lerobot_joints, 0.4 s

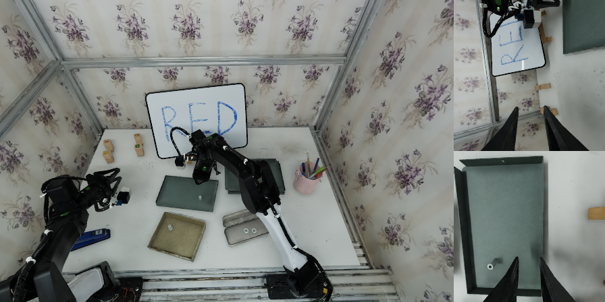R joints 34 143 126 -63 -15 -43, 397 38 48, 1 33 -95, 99 -16 -4, 28. L joints 21 61 28 10 45 105, 326 307 191, 87 -41 -27, -26 10 -96, 34. Camera -146 -66 863, 65 -2 -76, -2 -100 0
{"right_j1.pos": 34.5, "right_j2.pos": 142.5, "right_j3.pos": 126.4, "right_j4.pos": -63.4, "right_j5.pos": -14.7, "right_j6.pos": -42.7, "right_grip.pos": 30, "left_j1.pos": 20.9, "left_j2.pos": 61.2, "left_j3.pos": 27.7, "left_j4.pos": 10.2, "left_j5.pos": 45.0, "left_j6.pos": 105.3, "left_grip.pos": 37}

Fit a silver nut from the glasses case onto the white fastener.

{"right_j1.pos": 34.6, "right_j2.pos": 124.7, "right_j3.pos": 110.0, "right_j4.pos": -62.1, "right_j5.pos": -11.3, "right_j6.pos": -50.3, "right_grip.pos": 31, "left_j1.pos": 20.9, "left_j2.pos": 61.2, "left_j3.pos": 27.7, "left_j4.pos": 10.2, "left_j5.pos": 45.0, "left_j6.pos": 105.3, "left_grip.pos": 37}
